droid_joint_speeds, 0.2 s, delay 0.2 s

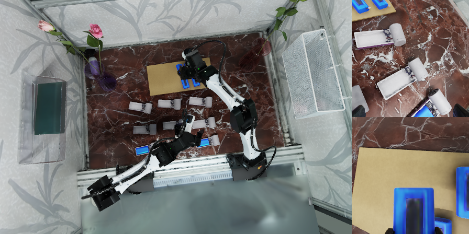R joints 27 135 115 -35 -12 24, 513 -8 91, 39 44 -81, 19 -90 -39, 37. L joints -64 75 47 -12 -11 -37, 193 -23 169, 49 -59 -64, -49 -79 36, 86. Camera 108 72 1103, 16 -2 -99, -11 -99 0

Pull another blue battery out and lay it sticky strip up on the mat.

[0.09, 0.34, 0.50, -0.26, 0.35, -0.15, 1.00, -0.31, 0.38, 0.41, -0.54, -0.11, -0.61, 0.08]
